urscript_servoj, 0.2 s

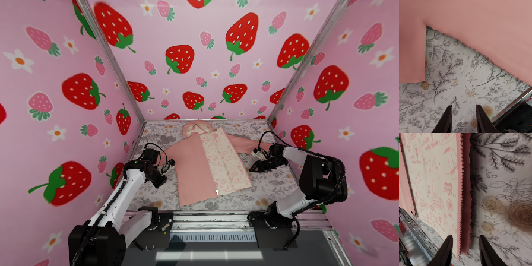R joints -15 99 55 -59 -35 -31, 249 -273 59, -1 61 -79, 19 -78 -60, 34. L joints -3 64 44 -62 8 43, 183 271 103, 12 -16 -98, -73 -69 2, 30. Camera -52 63 799, 64 0 -77, -1 -100 0
servoj([-0.2571, 1.7195, 0.9537, -1.0239, -0.6169, -0.5365]) # right
rq_move(163) # right
servoj([-0.0574, 1.1200, 0.7698, -1.0854, 0.1415, 0.7419]) # left
rq_move(175) # left

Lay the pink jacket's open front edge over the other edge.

servoj([-0.2529, 1.7910, 0.9923, -1.1807, -0.6622, -0.6152]) # right
rq_move(168) # right
servoj([0.0086, 1.1465, 0.8173, -1.0933, 0.1855, 0.8743]) # left
rq_move(177) # left
